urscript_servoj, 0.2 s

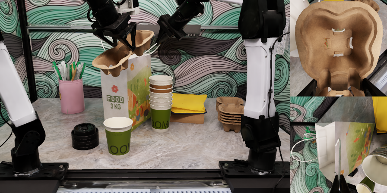R joints 27 97 106 -58 -20 61, 363 -55 327, 41 59 -70, -28 -65 -71, 4. L joints -63 76 95 -76 -16 -16, 174 60 335, 48 -36 -80, -66 -75 -6, 73. Camera -586 6 403, 96 -1 -28, -1 -100 0
servoj([0.4686, 1.6978, 1.8586, -1.0043, -0.3473, 1.0723]) # right
rq_move(245) # right
servoj([-1.0926, 1.3216, 1.6642, -1.3183, -0.2709, -0.2784]) # left
rq_move(56) # left

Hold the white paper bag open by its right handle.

rq_move(251) # right
servoj([-0.9266, 1.3258, 1.8074, -1.3148, -0.2963, -0.2735]) # left
rq_move(62) # left
